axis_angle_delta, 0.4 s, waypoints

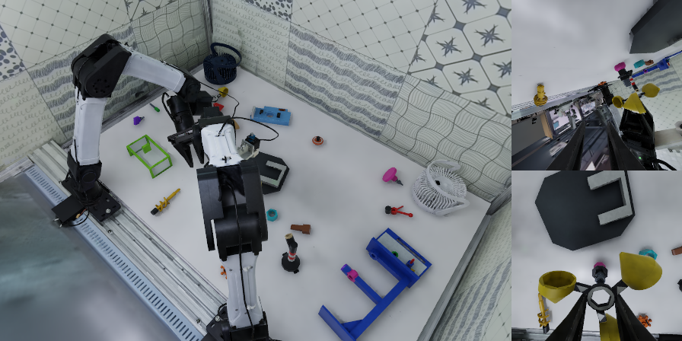R 258 -22 102, 22 -2 -98, 1 -100 2, 35. L 249 117 94, -42 -76 -49, 70 -62 37, 28. Camera -112 -423 856, 46 40 -79, 66 -75 0

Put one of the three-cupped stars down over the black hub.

right position: 0.3 0.5 -0.8; rotation: 0.31 -0.87 -0.38 3.2; gripper: 0.0
left position: -0.7 -0.2 0.6; rotation: -0.45 0.85 0.28 2.5; gripper: 2.7
